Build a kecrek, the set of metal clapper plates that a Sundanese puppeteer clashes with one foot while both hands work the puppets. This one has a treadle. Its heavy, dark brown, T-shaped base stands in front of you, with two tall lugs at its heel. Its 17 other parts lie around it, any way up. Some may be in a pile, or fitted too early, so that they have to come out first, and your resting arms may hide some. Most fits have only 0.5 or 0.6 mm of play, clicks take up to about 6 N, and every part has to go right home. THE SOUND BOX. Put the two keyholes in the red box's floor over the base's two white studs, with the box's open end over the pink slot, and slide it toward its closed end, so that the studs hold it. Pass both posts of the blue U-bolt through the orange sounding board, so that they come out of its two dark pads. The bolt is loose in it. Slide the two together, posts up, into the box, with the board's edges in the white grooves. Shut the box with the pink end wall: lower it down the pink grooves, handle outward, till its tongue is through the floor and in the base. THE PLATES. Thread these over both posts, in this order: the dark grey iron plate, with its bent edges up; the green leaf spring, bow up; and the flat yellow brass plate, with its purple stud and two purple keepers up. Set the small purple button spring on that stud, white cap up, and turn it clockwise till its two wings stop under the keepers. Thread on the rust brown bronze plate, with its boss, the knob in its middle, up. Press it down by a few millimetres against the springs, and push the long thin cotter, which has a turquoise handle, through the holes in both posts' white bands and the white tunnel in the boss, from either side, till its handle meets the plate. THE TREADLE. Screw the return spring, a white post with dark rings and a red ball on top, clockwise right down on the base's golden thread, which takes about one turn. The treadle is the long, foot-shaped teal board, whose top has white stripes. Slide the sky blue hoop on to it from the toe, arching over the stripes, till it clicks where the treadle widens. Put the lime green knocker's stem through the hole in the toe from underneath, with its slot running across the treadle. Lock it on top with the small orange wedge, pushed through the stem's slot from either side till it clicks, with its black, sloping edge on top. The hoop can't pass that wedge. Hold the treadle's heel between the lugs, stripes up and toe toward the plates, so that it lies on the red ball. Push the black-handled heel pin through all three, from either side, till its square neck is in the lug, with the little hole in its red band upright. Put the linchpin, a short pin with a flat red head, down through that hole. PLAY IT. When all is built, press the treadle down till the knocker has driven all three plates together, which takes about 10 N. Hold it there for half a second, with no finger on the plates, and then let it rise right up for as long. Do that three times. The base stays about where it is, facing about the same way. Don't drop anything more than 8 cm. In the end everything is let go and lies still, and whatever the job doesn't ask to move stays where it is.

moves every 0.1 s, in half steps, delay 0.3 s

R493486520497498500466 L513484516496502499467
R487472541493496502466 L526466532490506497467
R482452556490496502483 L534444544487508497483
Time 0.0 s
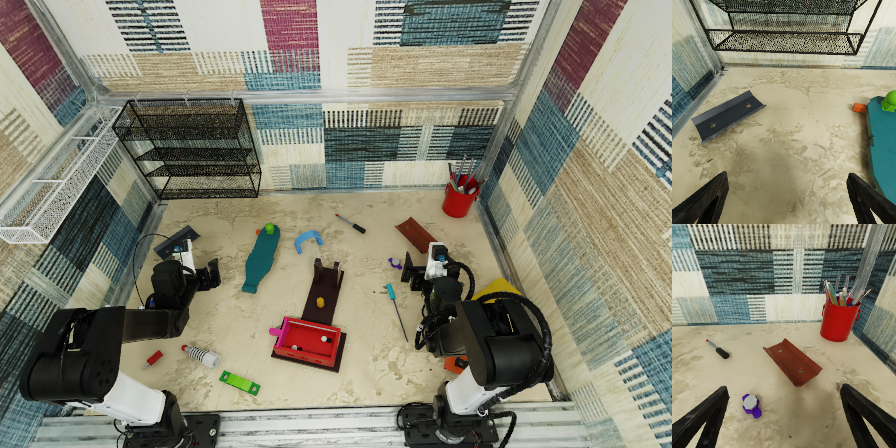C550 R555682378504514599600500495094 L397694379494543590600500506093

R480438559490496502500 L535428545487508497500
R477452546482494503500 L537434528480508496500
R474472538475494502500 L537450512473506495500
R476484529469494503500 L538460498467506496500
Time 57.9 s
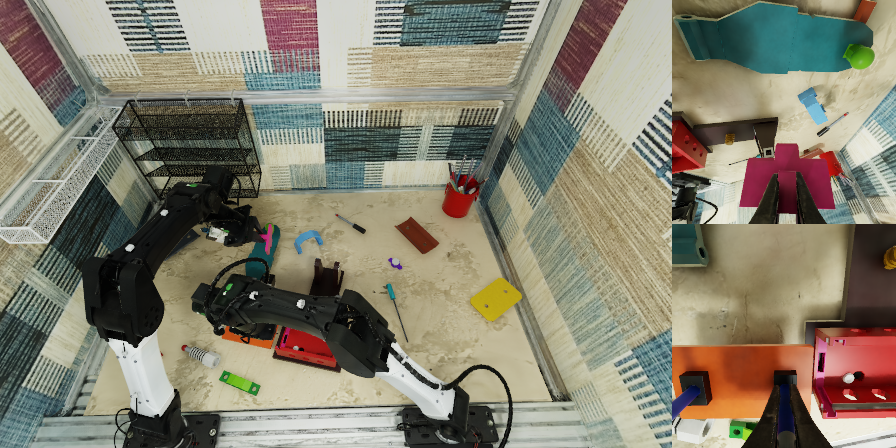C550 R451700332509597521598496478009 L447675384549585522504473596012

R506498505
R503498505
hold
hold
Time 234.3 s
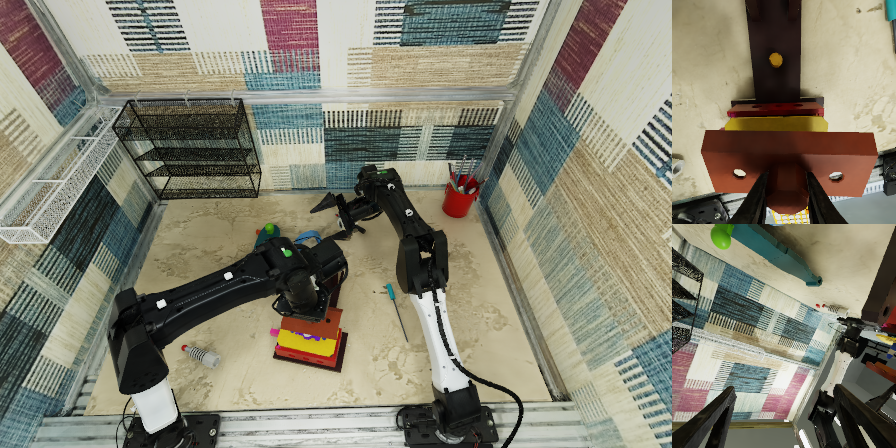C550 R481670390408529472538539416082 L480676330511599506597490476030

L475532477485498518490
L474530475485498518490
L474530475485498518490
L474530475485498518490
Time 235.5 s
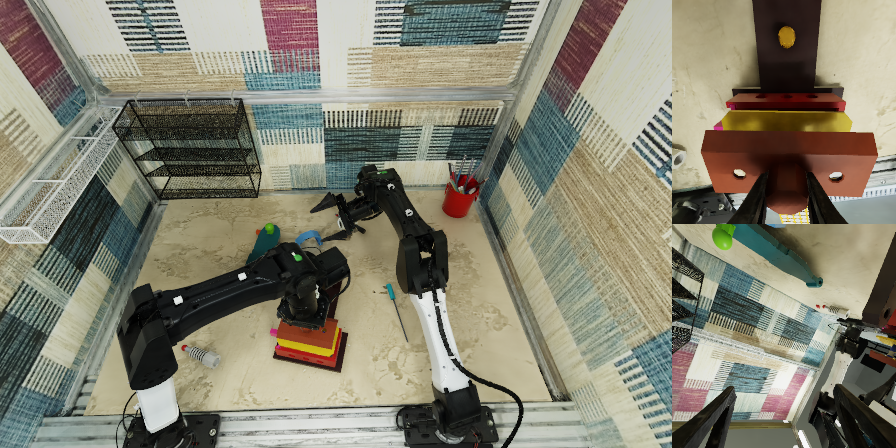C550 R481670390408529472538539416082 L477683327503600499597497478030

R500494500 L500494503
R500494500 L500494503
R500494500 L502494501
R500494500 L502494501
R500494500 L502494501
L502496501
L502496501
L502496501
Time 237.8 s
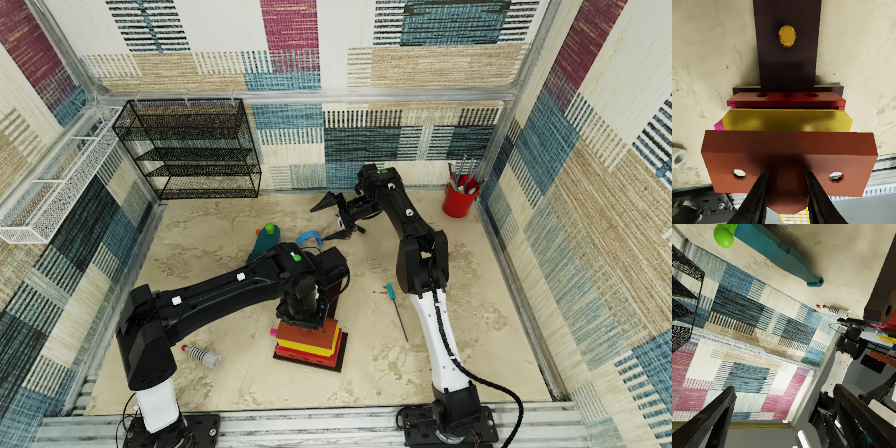C550 R481669390408529473538540416082 L477682327504600499597496478030

L498524499
L498520499
L498516499
L496514499
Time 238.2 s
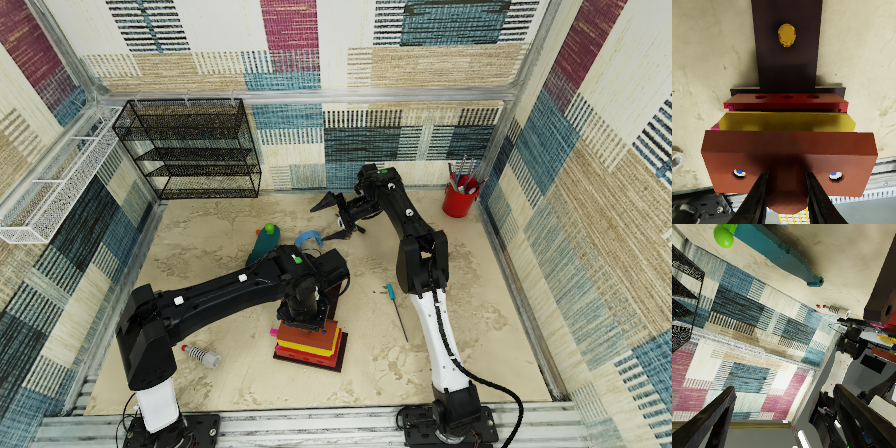C550 R481669390408529473538540416082 L477684327504600499597496478030

L496514499
L496514499
L497512497
L498510499
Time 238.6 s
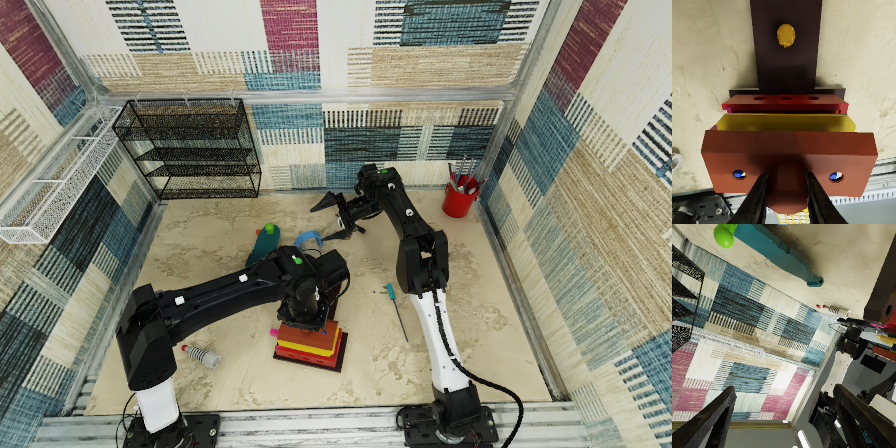C550 R481669390408529473538540416082 L477685327504600499597496478030

L498508499
L497508500
L497506500
L499506502
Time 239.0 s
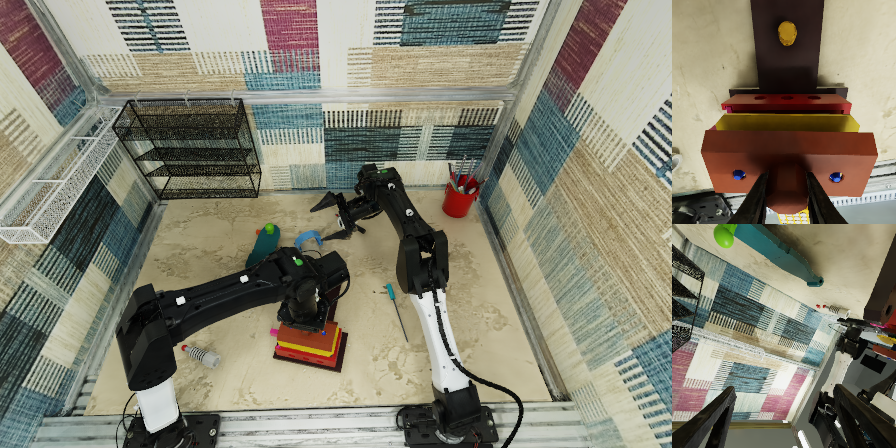C550 R481669390408529473538540416082 L477686327503600499597497477030

L499504502
L499504502
hold
hold
hold
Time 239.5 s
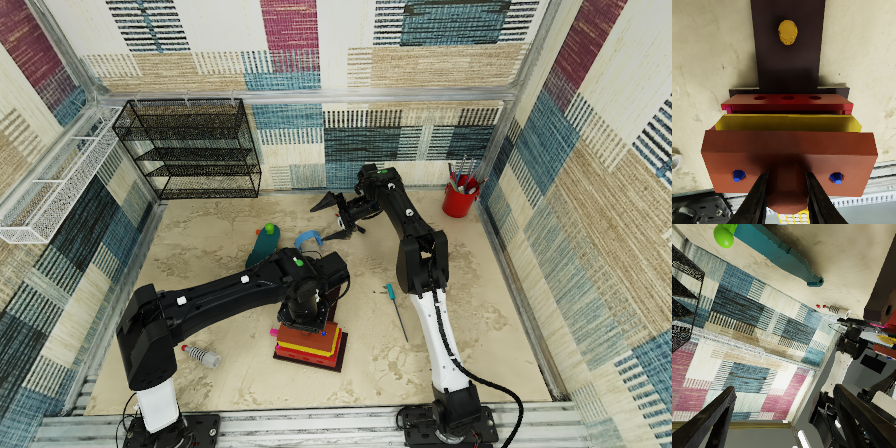C550 R481669390408529473538540416082 L477686327503600499597497477030

hold
L501504498
L501510498
L501512498
L503512497
L503510497
L503506497
L501504498
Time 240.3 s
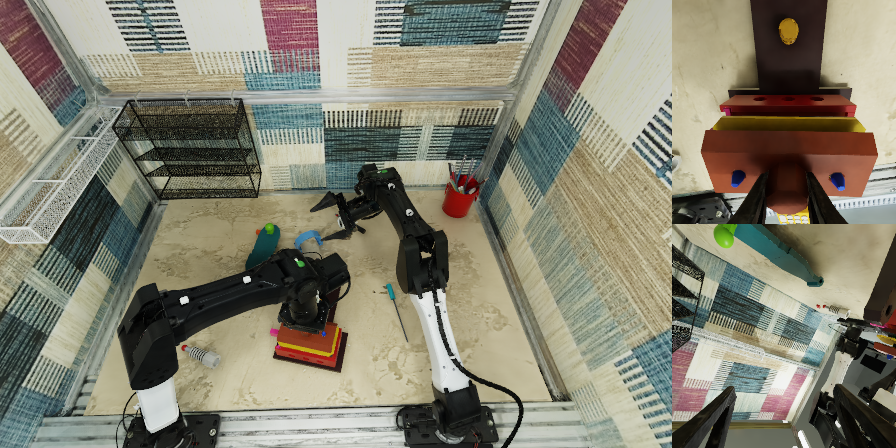C550 R481669390408529473538540416082 L477687327502600499597498477030

hold
hold
hold
hold
hold
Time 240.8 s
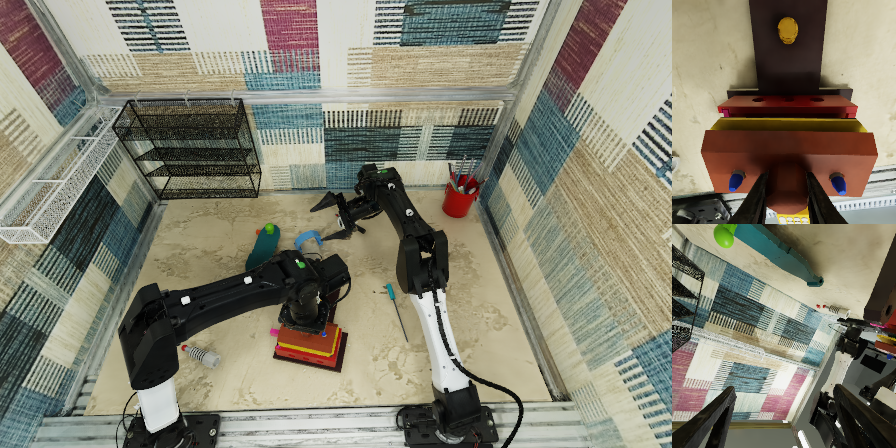C550 R481669390408529473538540416082 L477688327502600499597498477030

hold
R505502494515498494500 L501500498500500500514
R509502486530496489500 L501500498500500500508
R514504483541494485500 L500470500500500500507
R517504486550492484500 L500440500
R514512493544492487500 L499430502
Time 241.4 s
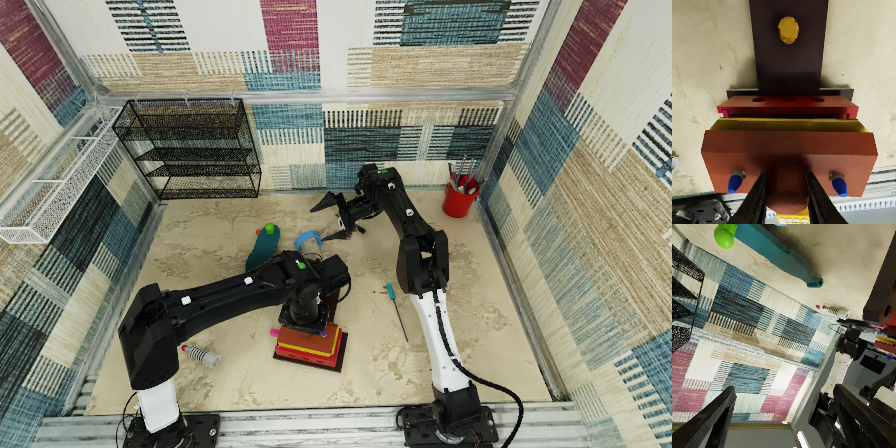C550 R481670390409531473538540417082 L477688327502600499597498477035

R516526493545492483500 L497450500
R520534491548492480500 L488480493496500505500
R526534485553492477460 L486494491495500506500
R528526485559490479460 L493494496
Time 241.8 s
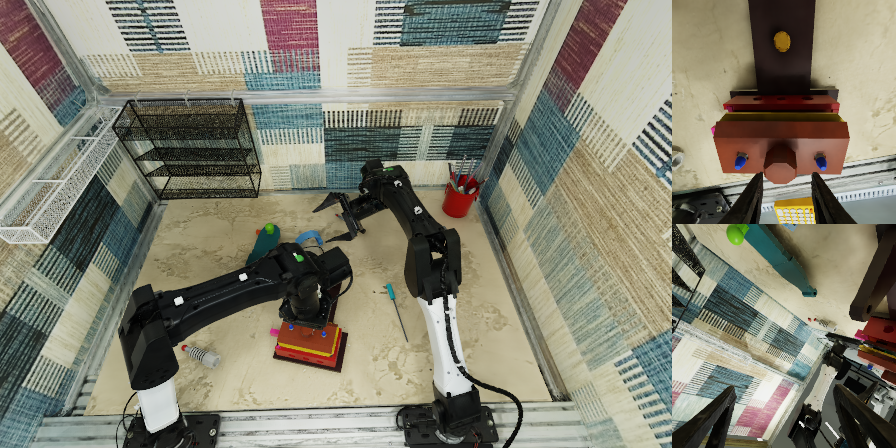C550 R484667387411541478543552426082 L479682327504600501597496477038

R531524484563488477472 L496494499
R531528487562488476491 L497494500
R534536487560488475495 L499494502
R536540485560488472500 L500496500
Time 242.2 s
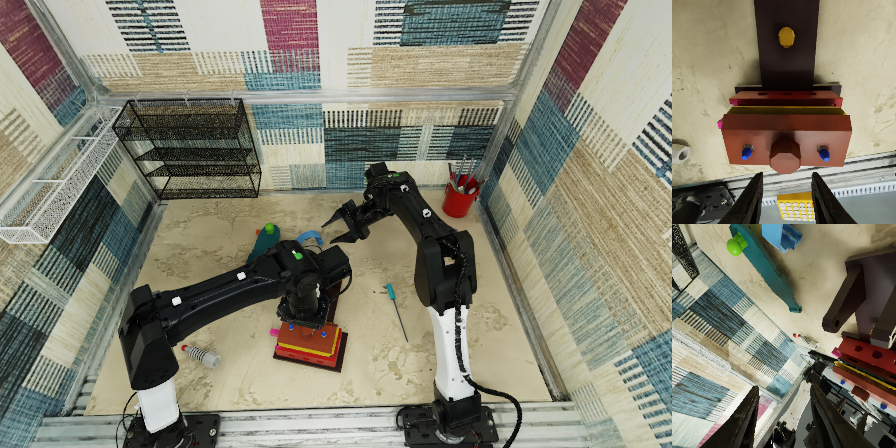C550 R489670382417555485551561440041 L477680327502600499597498477038

R538542485560488472500 L500498500
R541538485561488470500
R543538486560488469500
R544540485560488469500
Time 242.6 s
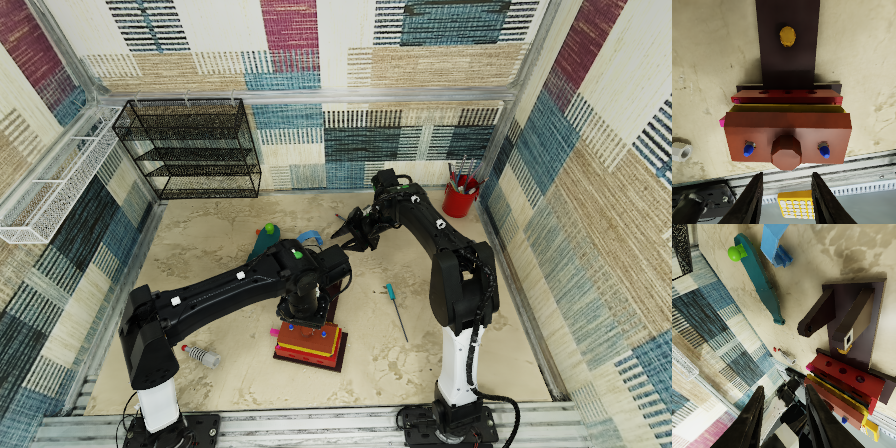C550 R495672377425566497561567459035 L477679326502600499597498477038

R546544486558490468500
R550546484557490466500
R551546485558490465500
R554544485559490463500
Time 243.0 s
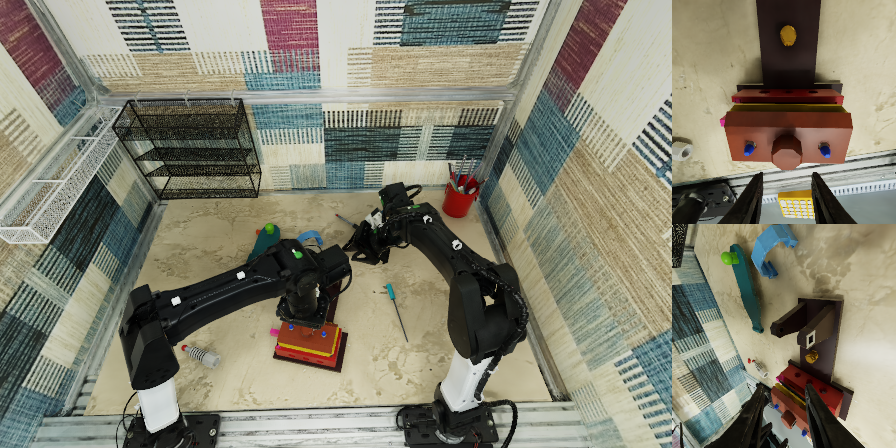C550 R503676370435575512572566479035 L477679326502600499597498477038

R557546485558492462500
R557546485556492461500
R561548486555494460500
R562550484553494458500
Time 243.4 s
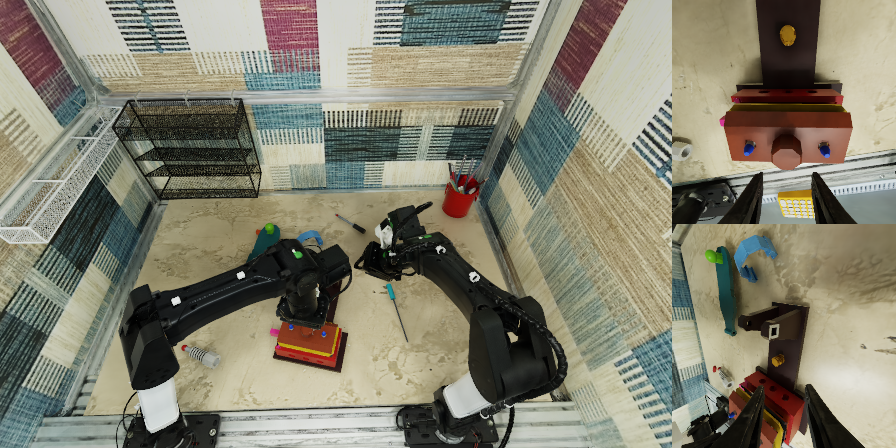C550 R512682363446580528582557496035 L477679326502600499597498477038

R565550484551496457500
R565548484551498457500
R547534497540498468500
R547536500538500467500
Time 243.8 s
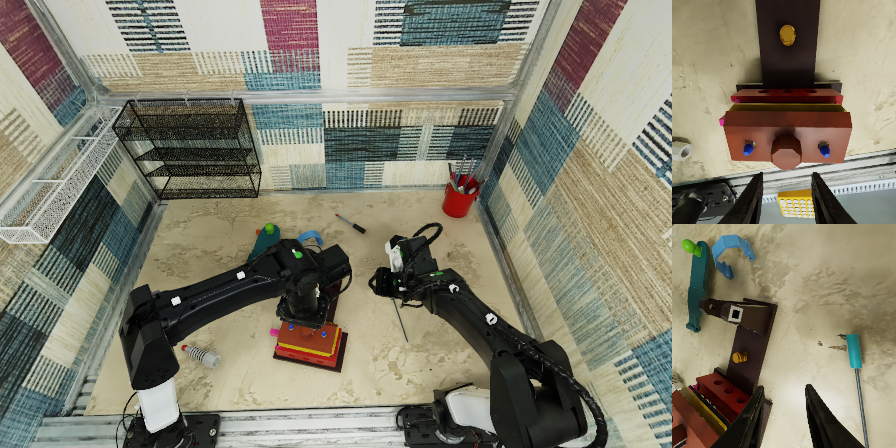C550 R522690357460580544591541510035 L477679326502600499597498477038

R546536502538500467500
R544540495533500470500
R537536505529502472500
R529530522526502478500
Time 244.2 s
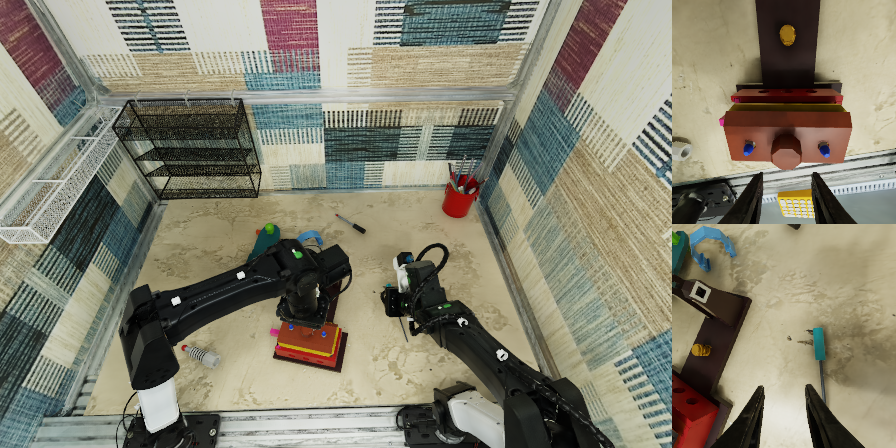C550 R529695353470577556595526516035 L477679326502600499597498477038

R525532526525502479500
R520530522520502483500
R514520524516502487500
R507512526514502493500
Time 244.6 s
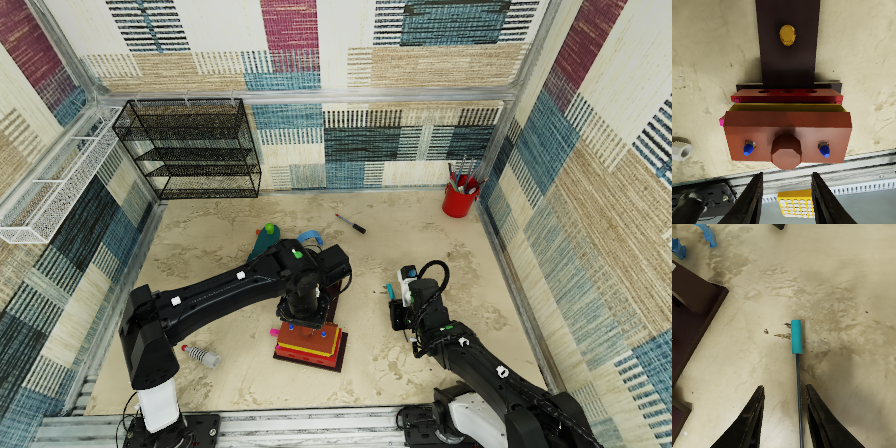C550 R535702351480573565598511518035 L477679326502600499597498477038

R504512527511502493500
R503516521508500494500
R505518519507500495500
R503516521507500495500
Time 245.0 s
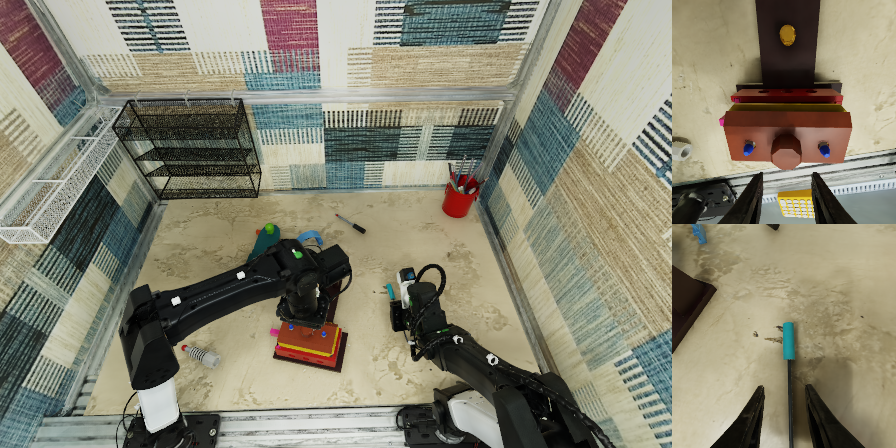C550 R536705353483571569598506518035 L477679326502600499597498477038

R501512514505500497500
R503508513507500498500
R502502510507502498500
R504506508505500497500
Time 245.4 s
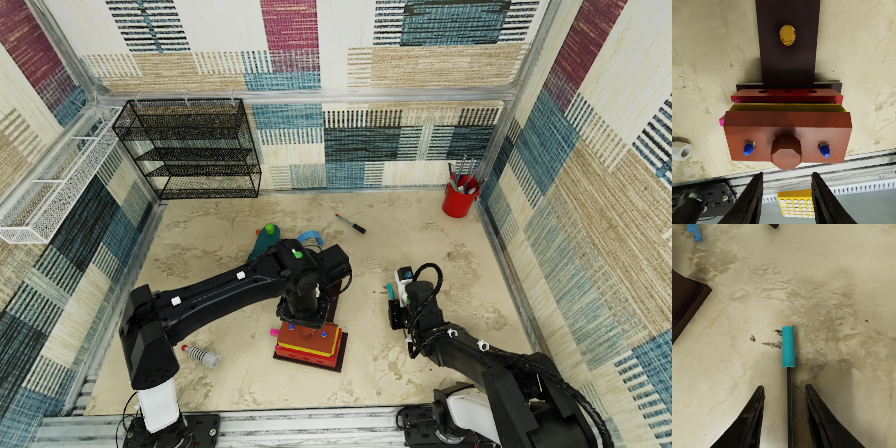C550 R536707355483571569598505519035 L477679326502600499597498477038

R505508504
R505508504
R504508501
R506508499
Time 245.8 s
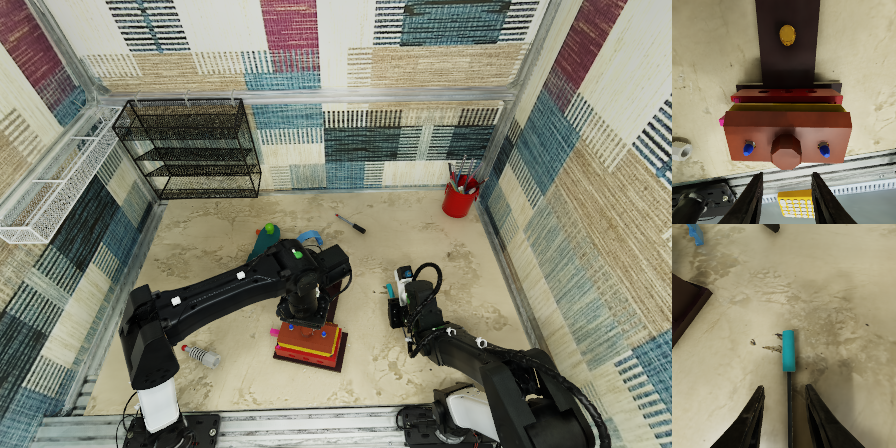C550 R536707356483570570598505519035 L477679326502600499597498477038

R504506498
R504502498
R503500500
hold
